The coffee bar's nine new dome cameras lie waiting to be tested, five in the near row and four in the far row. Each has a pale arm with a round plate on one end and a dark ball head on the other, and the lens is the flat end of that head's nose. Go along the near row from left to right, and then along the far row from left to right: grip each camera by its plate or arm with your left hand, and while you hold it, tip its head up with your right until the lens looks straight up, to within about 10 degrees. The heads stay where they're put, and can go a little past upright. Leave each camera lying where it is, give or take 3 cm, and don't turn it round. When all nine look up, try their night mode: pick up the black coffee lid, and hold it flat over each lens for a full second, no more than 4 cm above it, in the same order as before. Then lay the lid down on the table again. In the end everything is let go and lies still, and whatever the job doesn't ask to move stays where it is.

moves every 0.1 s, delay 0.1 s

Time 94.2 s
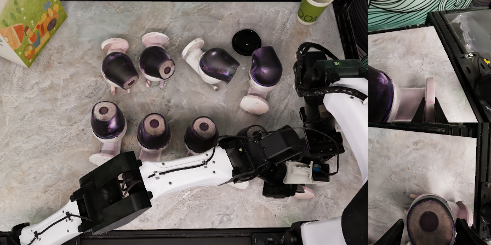C568 R585677309531594483502481402072 L574689285576560476475493403012

R485504502507465549511
R485504501507459545510
R487503501509455541505
R489504500509451536500
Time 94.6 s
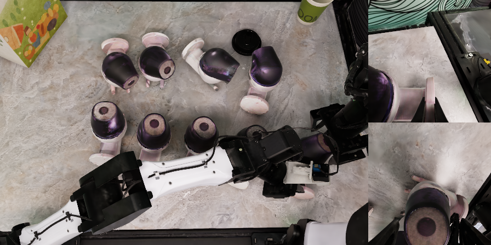C568 R584677308488599489537495407086 L574689285576560476475493403012

R490505499509449533500
R491504498511447529500
R492503498512447526500
R493504498513447521500
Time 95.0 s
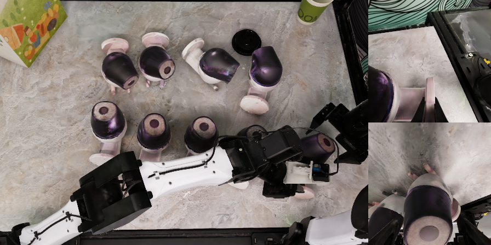C568 R584678308470594484570510429086 L574689285576560476475493403012

R493505498513448519500
R493505498512459515500
R494505498509469513500
R494504497506482509500
